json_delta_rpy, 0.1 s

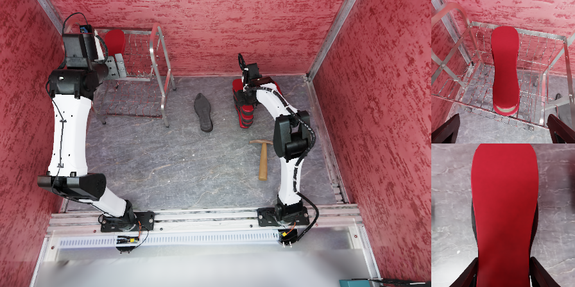R 508 -195 104, 44 6 -90, 12 -99 -1, 57. L 431 307 409, 82 13 -56, 16 -99 -1, 94. Camera -148 -24 955, 46 -2 -89, -4 -100 1

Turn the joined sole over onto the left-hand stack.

{"right": {"position": {"x": -0.1, "y": 0.0, "z": 0.6}, "rotation": {"roll": 0.2, "pitch": -0.2, "yaw": -0.1}, "grip": 0.29}, "left": {"grip": 1.00}}
